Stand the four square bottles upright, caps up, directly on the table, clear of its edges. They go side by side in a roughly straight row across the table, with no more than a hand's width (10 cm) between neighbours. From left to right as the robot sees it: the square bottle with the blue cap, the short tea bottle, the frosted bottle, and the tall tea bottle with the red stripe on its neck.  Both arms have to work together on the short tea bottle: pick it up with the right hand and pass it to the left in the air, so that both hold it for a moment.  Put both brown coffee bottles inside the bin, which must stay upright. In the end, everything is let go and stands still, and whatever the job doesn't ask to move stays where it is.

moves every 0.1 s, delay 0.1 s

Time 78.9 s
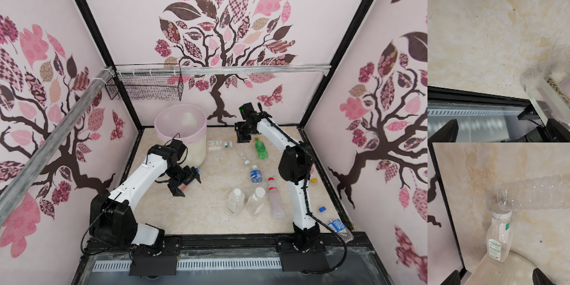C549 R532682416471587540511544411065 L474679336541591492579470554082

R484515511499503503500 L457500528524511511500
R485512511 L460501527522509511500
R486513509 L460499530523510511500
R488514508 L462498533522510511500
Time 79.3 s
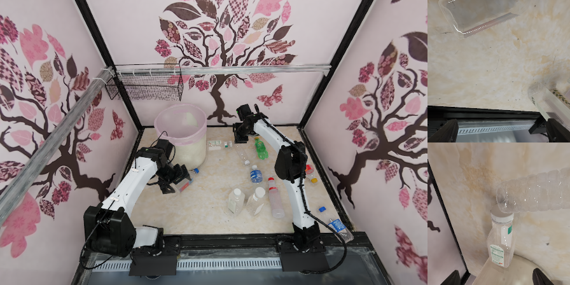C549 R529687418470587539506542410065 L463679340537593504582466545082

R489511507 L467498531519508511500
R490509505 L471498531518508511500
R491507504 L474498530517508511500
R491506503 L473498529516506510500
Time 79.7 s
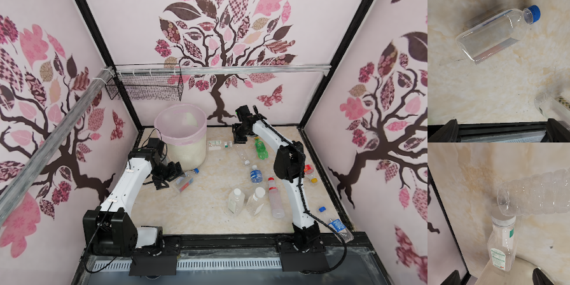C549 R529688419470587539506543410065 L455678347534593515586463535082

R491506502 L475498528514506510500
R491506502 L478498526512505510500
R493505502 L480498525511505509500
R495501502 L481497524511504509500
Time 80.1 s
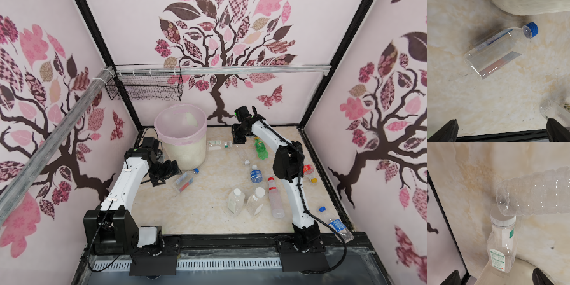C549 R527690420470587539506543410065 L452678350532593519588463530082

R498498502 L481495524512503509500
R500496502 L482494524511503509500
R501498501 L481495524511502509500
L482495523510502508500
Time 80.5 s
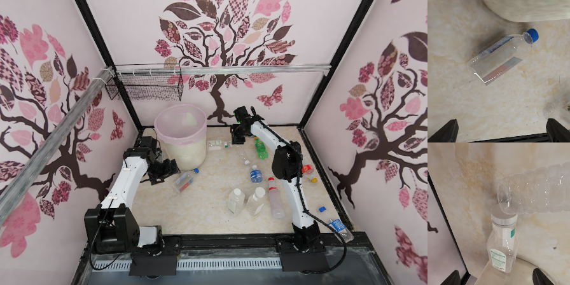C549 R526690420469587539506543410065 L450679352531593521589464527082

L484494521510501508500
L486494519509501508500
L488493518509501508500
L488494518508501508500
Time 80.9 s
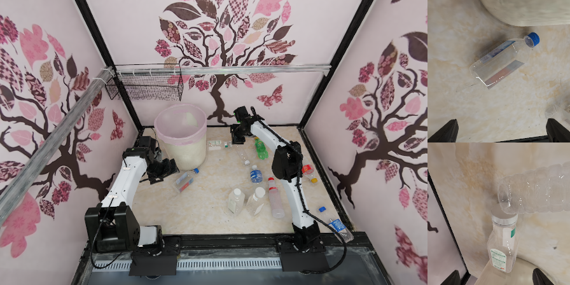C549 R526690420469587539506543410065 L449679353531592522589464526082

L488494518508501507500
L490494516507500506500
L492495511505500504500
L495498506503500503500
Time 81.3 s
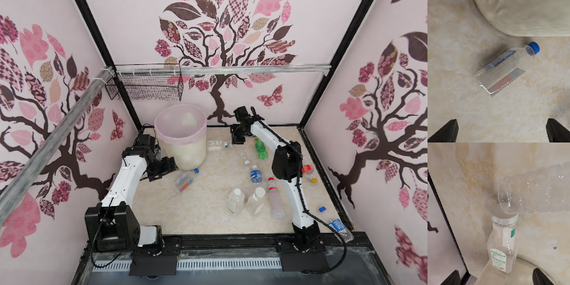C549 R526690420469587539506543410065 L447678356527592527591467523082

L497499503
hold
hold
hold
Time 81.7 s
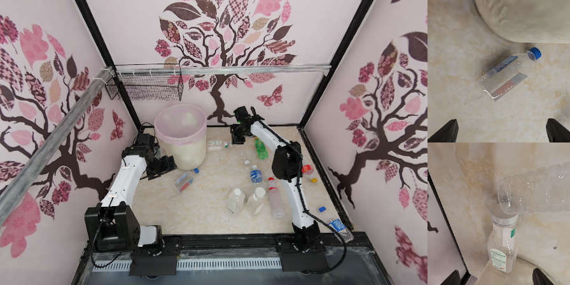C549 R526690420469587540506543410065 L446677358525592529592468523082

hold
R499510504
R497521508501500500500
R495534512
R494546512
R496544509
R496538508
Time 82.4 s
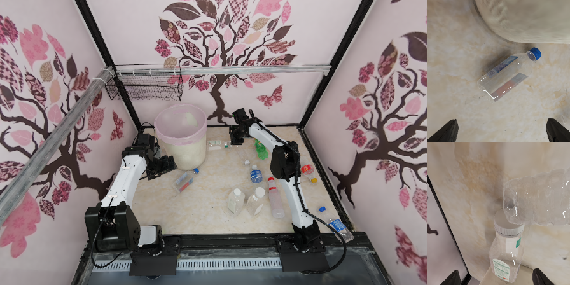C549 R525696423469586541506545411065 L446677358525592529592468523082

R496529510
R495523510
R495520510
R495515509
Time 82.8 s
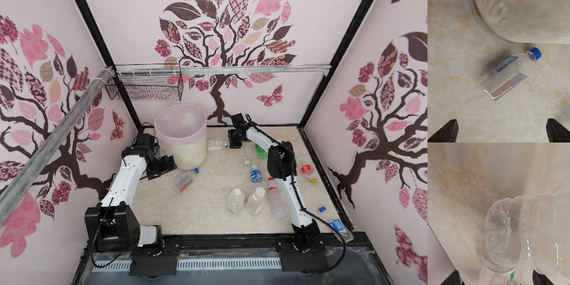C549 R524706425469587539506543410065 L446677358525592529592468523082

R496512508
R496510507
R496511506
R496512506
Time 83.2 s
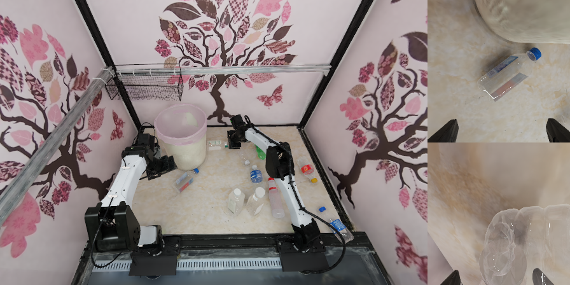C549 R523709427469586540506544410065 L446677358525592529592468523082

R496513506
R497512504499500499500
R498509503
R499507501
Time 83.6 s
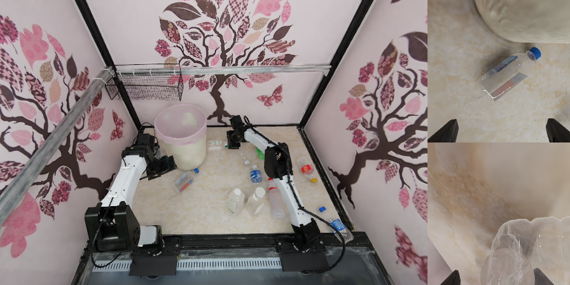C549 R522711429469586541506544411065 L446677358525592529592468523082

R500507498498500499495
R500508496498500499495
R501509496498500499490
R501508497498500499490
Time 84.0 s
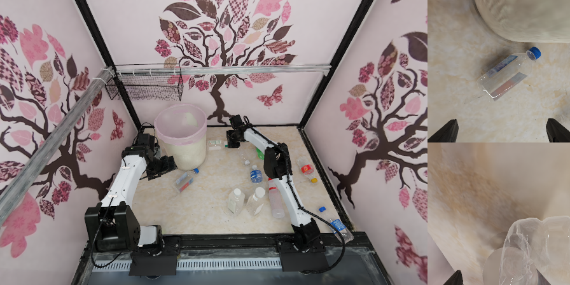C549 R522710430468585541506545411059 L446677357525592529592468523082

R501508497498500499490
R500508497498500499490
R500505497499500499490
R500501498499500499490
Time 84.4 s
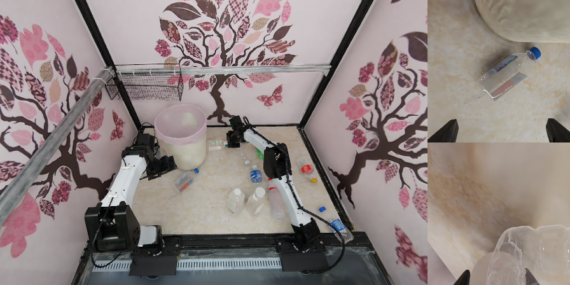C549 R522712429469586540506544410044 L446677357525592529592468523082

R500499499500500500490
R500499499500500500490
R500499499500500500490
R500499499500500500495
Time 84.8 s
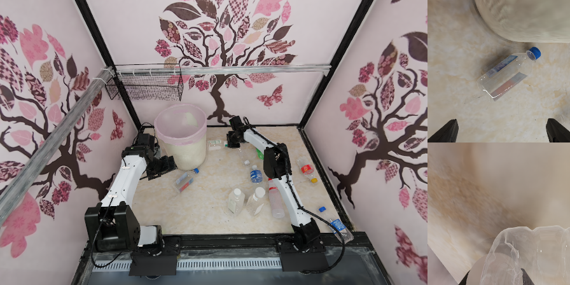C549 R522713429469586540506543410038 L446677357525592529592468523082

R500499499500500500495
R500499499500500500495
R500499499500500500505
hold
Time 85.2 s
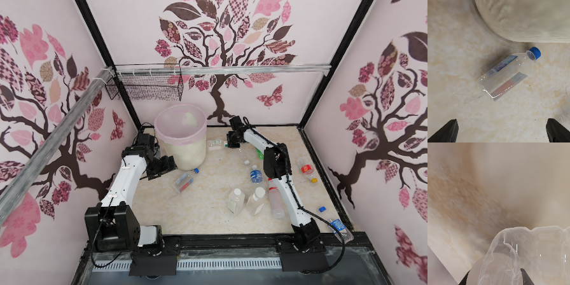C549 R522713429469587540505543410038 L446677357525592529592468523082

hold
hold
hold
hold
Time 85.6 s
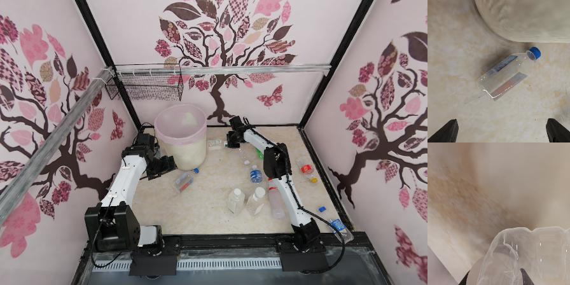C549 R522713429469586540505543410038 L446677357525592529592468523082

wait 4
R503488500499500499500 L508494493502504496507
R506478500498499498500 L516488486504508492507
R507469503 L525479477507513489500
R505465510501500500500 L531474469509517487500
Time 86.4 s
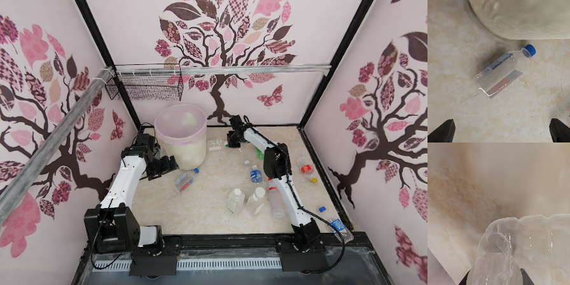C549 R523706428470587538506542409038 L449674356531590531591462518088

R508477509501499500500 L535474468509520487500
R513491504499498499500 L538477469507522486500
R521493498499494496500 L538481476506522487500
R528483501502491495500 L538482482506521488500
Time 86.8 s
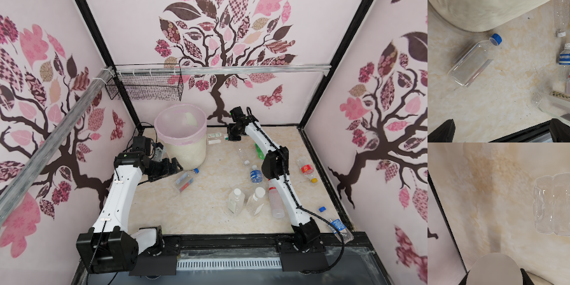C549 R523697429469587540509544411038 L456666349545583533588452501088

R527476504504491497500 L532483488506518490500
R526459500508488497500 L531480493507517490500
R523445496511485497500 L531477496507518489500
R517440495513485498500 L529479497507517490500
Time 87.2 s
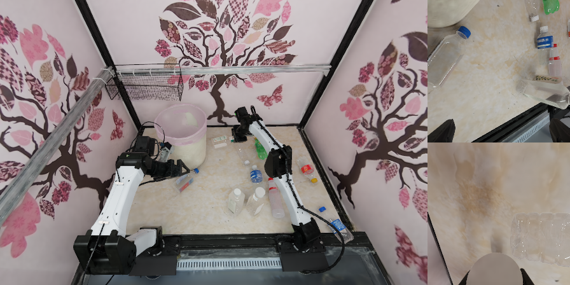C549 R532699426474591533520538410038 L465661346558577528581444484088

R511435495516483499500 L532480499506518489500
R511443490515481498500 L535480500506519489500
R508458493513484499500 L530482500506517490500
R507458492514483499500 L531481502507517489500
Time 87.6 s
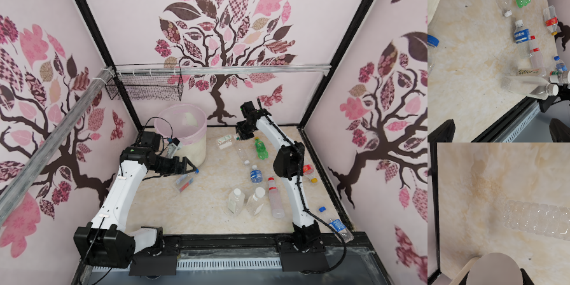C549 R536685419473590534537542417038 L474656346568570520573438470088

R506456491516482499500 L534480504508519488500
R504461494515485500500 L530481505508517490500
R503455492517484500500 L532480507508517489500
R501453489518482500500 L534479507508518488500
